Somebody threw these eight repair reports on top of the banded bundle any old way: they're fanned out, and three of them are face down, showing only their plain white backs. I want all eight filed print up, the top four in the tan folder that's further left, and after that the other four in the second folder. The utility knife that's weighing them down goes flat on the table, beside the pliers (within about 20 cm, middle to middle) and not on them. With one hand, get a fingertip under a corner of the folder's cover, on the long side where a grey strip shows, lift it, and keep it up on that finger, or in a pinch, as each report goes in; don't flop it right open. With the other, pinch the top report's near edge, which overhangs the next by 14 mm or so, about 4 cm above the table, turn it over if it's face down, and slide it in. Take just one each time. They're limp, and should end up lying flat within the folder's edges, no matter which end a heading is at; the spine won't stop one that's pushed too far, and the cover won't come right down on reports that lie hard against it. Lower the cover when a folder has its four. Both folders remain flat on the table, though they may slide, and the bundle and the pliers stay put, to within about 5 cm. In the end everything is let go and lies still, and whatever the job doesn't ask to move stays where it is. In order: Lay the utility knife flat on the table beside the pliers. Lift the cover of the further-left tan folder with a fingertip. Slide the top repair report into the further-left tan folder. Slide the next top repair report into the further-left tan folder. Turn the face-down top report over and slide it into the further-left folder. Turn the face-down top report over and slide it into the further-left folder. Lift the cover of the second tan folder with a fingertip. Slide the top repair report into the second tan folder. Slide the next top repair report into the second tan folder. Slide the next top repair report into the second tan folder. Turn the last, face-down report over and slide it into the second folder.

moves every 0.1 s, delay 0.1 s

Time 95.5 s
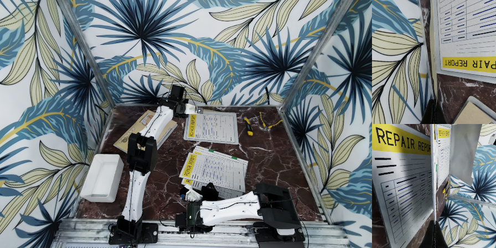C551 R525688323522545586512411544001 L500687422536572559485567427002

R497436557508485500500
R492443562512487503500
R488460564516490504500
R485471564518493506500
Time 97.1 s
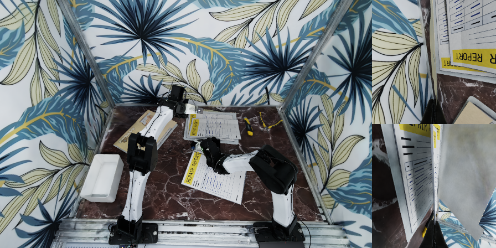C551 R535704390516540591500408540001 L500687422536572559485567427002

R492531517476497509500
R492530516476497509500
R491519517483497509500
R491508520491498509500
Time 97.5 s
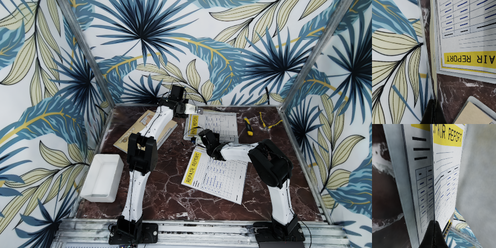C551 R535712398514560579505420560001 L500687422536572559485567427002

R490502513496498507500
R490499508499498506500
R489497505501497506500
R490495505502497506500
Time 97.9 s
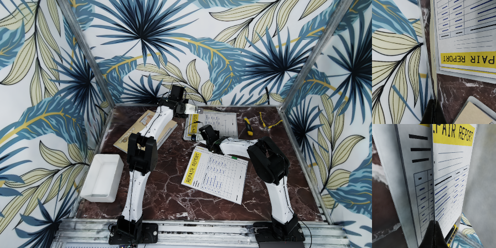C551 R536715401513566574508425565001 L500687422536573559485567427002

R490495506502497505500
R490495505502497505500
R490495505502497505500
R491494505503498504500
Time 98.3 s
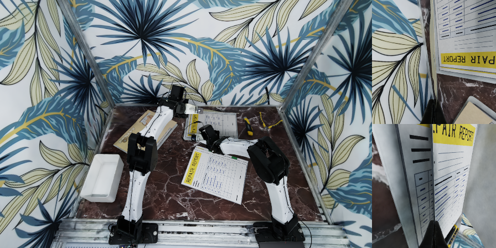C551 R536715401512566574508425566001 L500687422536573559485567427002

R492494505503498503500
R495494505503499502500
R496496503
R498497502
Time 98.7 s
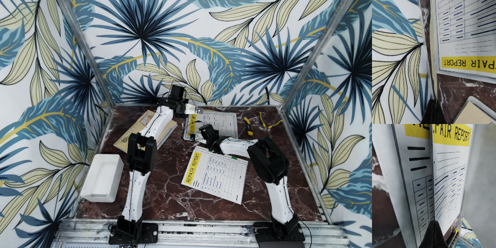C551 R534714401509566575510425565001 L500687422536573559485567427002

R499498501
hold
hold
hold
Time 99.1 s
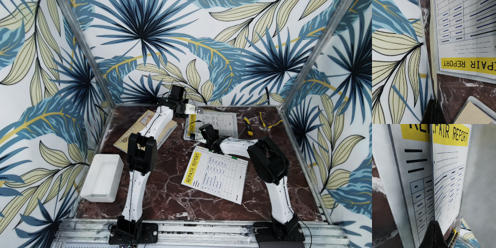C551 R533714402508565575510424564001 L500687422536573559485567427002

hold
R502499499500501500540
R503499497499501499540
R503494490499502499536
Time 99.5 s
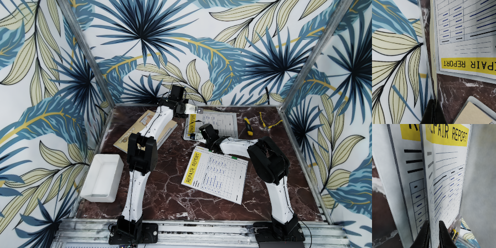C551 R533714402508565575510424564026 L500687422536573559485567427002

R505489483498502498511
R507476470498504498506
R507462457498505498500
R506448442501506499500
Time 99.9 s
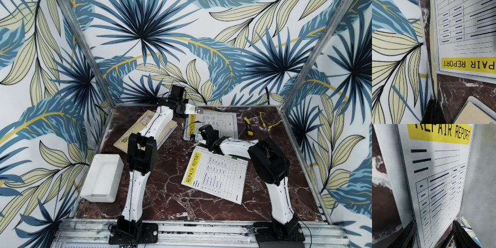C551 R533712399510566574509425566050 L500687422536573559485567427002

R506441434504508501500
R509455423505510501500
R512470417506512500500
R517487412506513499500
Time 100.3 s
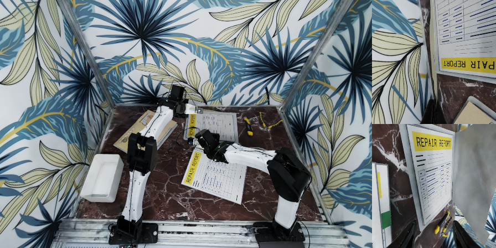C551 R529695380509562578513422561050 L500687422536573559485567427002

R520494411507514498500
R523497413508515499500
R524496415510515500500
R524499418511514501500
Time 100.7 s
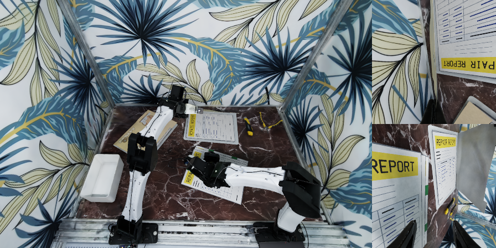C551 R526694351512559580517419556050 L500687422536573559485567427002

R524502421512513500500
R518510429511511499500
R511514437511509499500
R507519454511507498500
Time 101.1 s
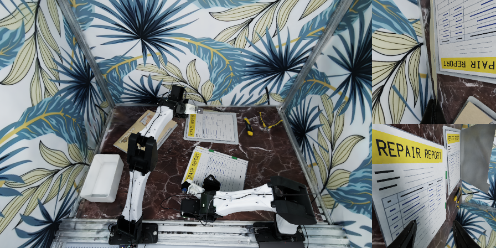C551 R524699324514554583523417551050 L500687422536573559485567427002

R504523467511505496500
R508524489511506492500
R512522504510508490500
R516509515508507489500
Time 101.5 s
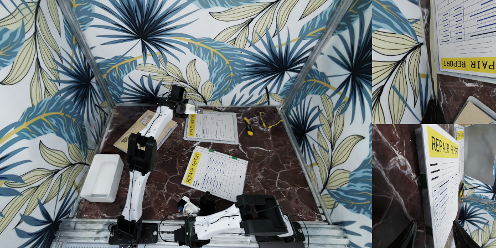C551 R521711313519549585523413544050 L500687422536573559485567427002

R516498519507505490500
R517488522506504491500
R515486520505503491500
R513487513505501491500
